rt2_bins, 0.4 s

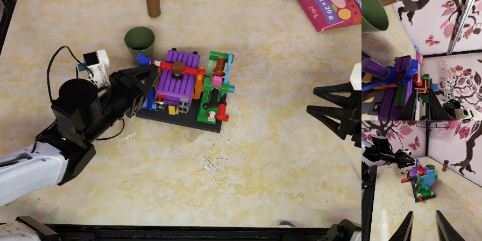R 249 -231 234, 44 84 -30, 89 -47 0, 39. L 345 83 177, 76 -63 -15, -1 -23 97, 20. Camera -2 12 712, 41 1 -91, 1 -100 -1

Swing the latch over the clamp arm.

0 128 128 128 128 128 128 145 128 128 128 128 128 128 199
